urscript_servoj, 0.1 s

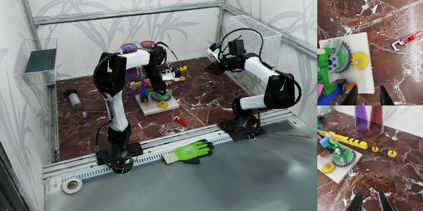R joints -2 39 36 -32 -30 -19, 246 -232 208, 73 47 -50, 54 -84 -1, 23. L joints -49 84 69 -52 7 48, 207 35 152, 15 -37 -92, -97 11 -20, 31. Camera -805 397 861, 76 -26 -60, -32 -95 0
servoj([-0.0323, 0.6755, 0.6306, -0.5570, -0.5171, -0.3290]) # right
rq_move(193) # right
servoj([-0.8467, 1.4674, 1.2041, -0.9101, 0.1262, 0.8448]) # left
rq_move(170) # left

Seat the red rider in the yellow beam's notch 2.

servoj([-0.0421, 0.6869, 0.6537, -0.5520, -0.5848, -0.3607]) # right
rq_move(194) # right
servoj([-0.9709, 1.5759, 1.2886, -1.0065, 0.0273, 0.9328]) # left
rq_move(168) # left
